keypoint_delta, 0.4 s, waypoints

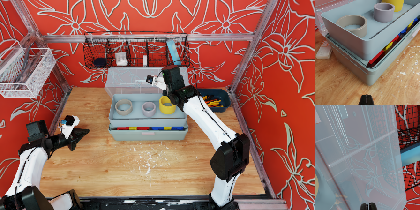R 59 556 620, -1 45 89, 26 -86 44, 0. L -332 681 418, 69 38 62, 67 0 -74, 0. Camera 877, -1 76 64, 100 1 0

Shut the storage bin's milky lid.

R489531445502517489502519491 L501500500499499500499500500
